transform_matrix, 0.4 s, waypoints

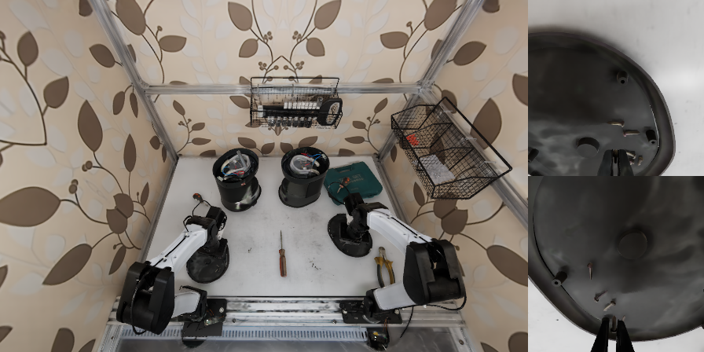R 241 -269 44, 0 -1 -100, -20 -98 1, 4. L 190 263 46, 0 3 -100, -19 -98 -3, 3. Camera -97 55 909, 61 2 -79, 1 -100 -2
right matrix: 0.981 -0.195 0.000 0.241 -0.195 -0.981 -0.011 -0.269 0.002 0.011 -1.000 0.044; gripper: 0.004
left matrix: 0.982 -0.190 0.002 0.190 -0.190 -0.981 0.030 0.263 -0.004 -0.030 -1.000 0.046; gripper: 0.003

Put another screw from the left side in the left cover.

right matrix: 0.993 0.115 -0.004 0.251 0.115 -0.993 -0.002 -0.276 -0.004 0.001 -1.000 0.022; gripper: 0.018
left matrix: 0.926 -0.378 -0.004 0.191 -0.378 -0.926 0.003 0.271 -0.004 -0.001 -1.000 0.022; gripper: 0.017
